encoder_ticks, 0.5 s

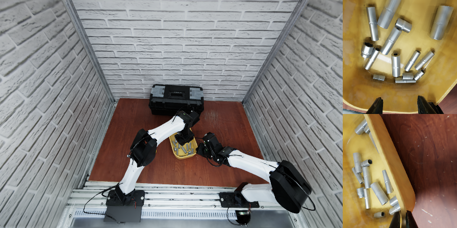R joints 37 76 35 -11 -1 54, 263 -107 71, 47 37 -80, -17 -85 -49, 7. L joints -46 125 113 -74 6 -77, 291 -22 105, -5 -11 -99, 52 -85 7, 42. Camera -113 66 891, 63 0 -78, 1 -100 1
2470,2916,2448,1919,2039,2667,7,1527,3471,3328,1205,2120,1171,42

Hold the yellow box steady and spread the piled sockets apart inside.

2472,2920,2452,1908,2041,2672,3,1526,3475,3289,1248,2115,1171,26
